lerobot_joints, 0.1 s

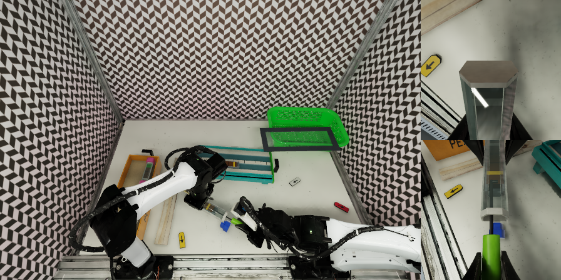R joints 74 56 33 -20 11 9, 109 -26 145, 37 64 -67, 87 -49 1, 18. L joints -46 90 71 -70 -2 -107, 194 113 128, 3 2 -100, 87 -50 1, 37. Camera -129 80 883, 63 -1 -77, -1 -100 1
{"right_j1.pos": 74.4, "right_j2.pos": 56.1, "right_j3.pos": 33.2, "right_j4.pos": -19.6, "right_j5.pos": 11.2, "right_j6.pos": 8.7, "right_grip.pos": 19, "left_j1.pos": -46.1, "left_j2.pos": 89.6, "left_j3.pos": 70.6, "left_j4.pos": -70.4, "left_j5.pos": -1.7, "left_j6.pos": -106.9, "left_grip.pos": 39}

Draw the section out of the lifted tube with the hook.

{"right_j1.pos": 74.7, "right_j2.pos": 57.0, "right_j3.pos": 30.7, "right_j4.pos": -16.5, "right_j5.pos": 11.7, "right_j6.pos": 9.0, "right_grip.pos": 2, "left_j1.pos": -46.2, "left_j2.pos": 89.5, "left_j3.pos": 70.6, "left_j4.pos": -70.7, "left_j5.pos": -1.9, "left_j6.pos": -107.1, "left_grip.pos": 27}
